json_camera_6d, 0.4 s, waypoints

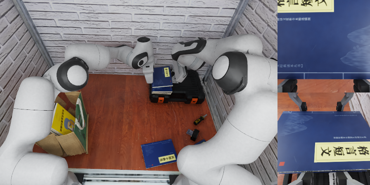R 227 -117 1028, -40 56 72, 3 -78 62, 29. L 78 -106 1042, 18 63 76, -2 77 -64, 76. Camera 891, 3 -63 -78
{"right": {"position": [0.227, -0.117, 1.028], "rotation": [-0.914, -0.273, -0.300, 0.028, -0.780, 0.625], "gripper": 0.029}, "left": {"position": [0.078, -0.106, 1.042], "rotation": [0.983, -0.103, -0.151, -0.016, 0.772, -0.636], "gripper": 0.076}}

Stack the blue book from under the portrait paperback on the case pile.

{"right": {"position": [0.209, -0.112, 1.030], "rotation": [-0.912, -0.268, -0.310, 0.010, -0.770, 0.637], "gripper": 0.030}, "left": {"position": [0.105, -0.111, 1.029], "rotation": [0.977, -0.103, -0.184, -0.035, 0.782, -0.622], "gripper": 0.078}}
